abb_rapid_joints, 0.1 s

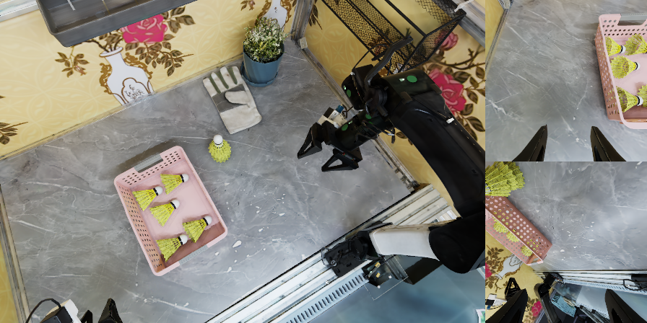R joints -12 88 78 -87 -36 25, 250 -257 193, 4 58 -81, -62 -62 -48, 77. L joints 1 25 35 -52 0 0, 190 303 173, 74 0 -67, 1 -100 1, 45. Camera 155 -3 754, 29 -17 -94, -48 -88 1
T_ROB_R: MoveAbsJ [-12.2,87.7,78.1,-87.4,-36.2,25.0], vmax, fine, tool0;
T_ROB_R: g_MoveTo 77.1;
T_ROB_L: MoveAbsJ [0.8,25.5,35.5,-52.3,0.0,-0.3], vmax, fine, tool0;
T_ROB_L: g_MoveTo 44.6;

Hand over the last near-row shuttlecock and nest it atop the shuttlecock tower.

T_ROB_R: g_MoveTo 77.4;
T_ROB_L: MoveAbsJ [1.2,24.3,35.6,-53.7,0.3,0.6], vmax, fine, tool0;
T_ROB_L: g_MoveTo 45.3;
